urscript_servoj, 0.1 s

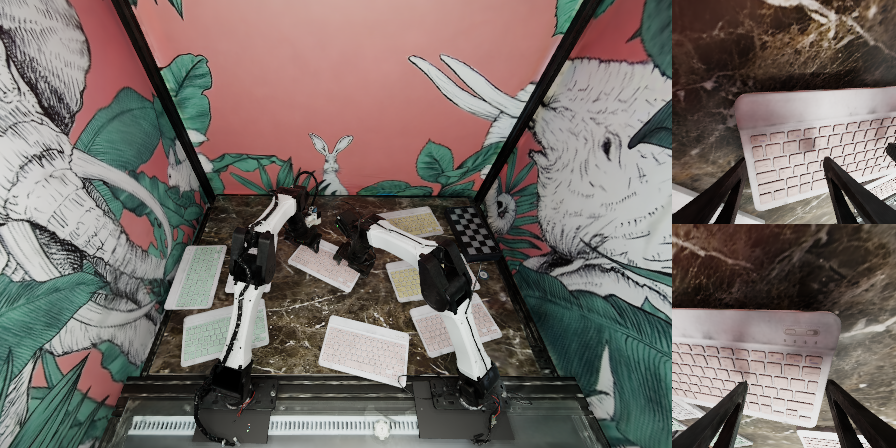R joints 39 130 108 -59 -5 67, 365 1 41, 5 16 -99, -48 -86 -16, 80. L joints -12 143 128 -77 13 14, 452 154 40, -8 -22 -97, -45 -86 23, 78. Camera -132 60 869, 64 -1 -77, 0 -100 1
servoj([0.6799, 2.2750, 1.8786, -1.0279, -0.0936, 1.1627]) # right
rq_move(31) # right
servoj([-0.2136, 2.4893, 2.2293, -1.3426, 0.2202, 0.2516]) # left
rq_move(38) # left

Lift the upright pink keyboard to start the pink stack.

servoj([0.6313, 2.2851, 1.9795, -1.0474, -0.1723, 0.9461]) # right
servoj([-0.2379, 2.4176, 2.1916, -1.2678, 0.2675, 0.1079]) # left
rq_move(37) # left
